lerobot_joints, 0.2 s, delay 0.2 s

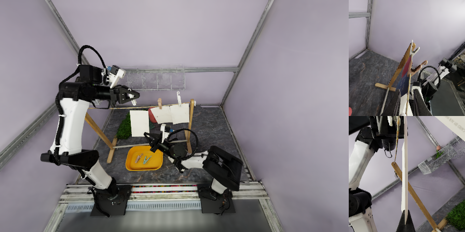R joints 58 97 38 83 -6 42, 227 85 304, 41 82 41, 81 -12 -57, 1. L joints -7 104 137 -74 76 16, 325 106 486, 6 -99 -16, -91 -12 40, 17. Camera -49 -63 792, 64 0 -77, -1 -100 0
{"right_j1.pos": 57.5, "right_j2.pos": 96.8, "right_j3.pos": 37.9, "right_j4.pos": 83.1, "right_j5.pos": -5.6, "right_j6.pos": 41.8, "right_grip.pos": 1, "left_j1.pos": -6.6, "left_j2.pos": 103.9, "left_j3.pos": 136.9, "left_j4.pos": -74.4, "left_j5.pos": 76.4, "left_j6.pos": 16.3, "left_grip.pos": 18}

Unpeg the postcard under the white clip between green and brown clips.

{"right_j1.pos": 57.4, "right_j2.pos": 96.4, "right_j3.pos": 37.8, "right_j4.pos": 83.2, "right_j5.pos": -6.0, "right_j6.pos": 41.9, "right_grip.pos": 0, "left_j1.pos": -6.7, "left_j2.pos": 103.5, "left_j3.pos": 136.1, "left_j4.pos": -73.1, "left_j5.pos": 76.3, "left_j6.pos": 16.0, "left_grip.pos": 10}
